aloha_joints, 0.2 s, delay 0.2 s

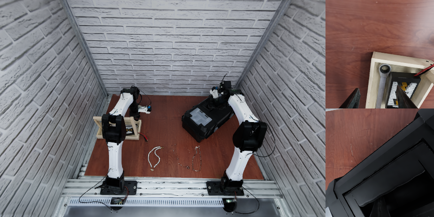R joints -1 115 111 -62 -16 1, 479 -269 181, 39 27 -88, 7 -96 -27, 0. L joints -6 127 118 -79 2 75, 435 246 106, 2 -4 -100, -99 -13 -1, 51. Camera -119 65 891, 63 -1 -78, 0 -100 1
[-0.113, 2.224, 2.060, -1.377, 0.036, 1.317, 0.55, -0.011, 2.008, 1.929, -1.079, -0.287, 0.017, 0.00]

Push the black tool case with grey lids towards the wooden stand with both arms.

[-0.207, 2.127, 1.926, -1.261, 0.161, 1.019, 0.54, 0.072, 2.061, 1.937, -0.991, -0.330, 0.065, 0.00]
